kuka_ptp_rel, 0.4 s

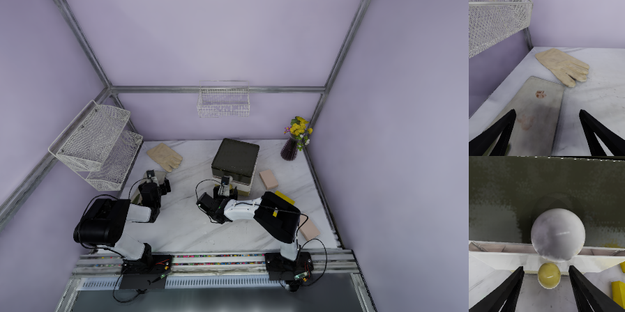R joints 61 107 59 -12 66 55, 316 -46 103, 90 -26 -36, -26 -96 5, 66. L joints -2 92 18 51 -20 -1, 372 344 75, 88 31 -37, 28 -95 -11, 95. Camera -122 -59 891, 63 -2 -77, -2 -100 1

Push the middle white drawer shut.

R: PTP_REL {A1 -1.00, A2 0.10, A3 -0.50, A4 0.71, A5 -0.62, A6 -0.72}
R: GRIP(65.5)
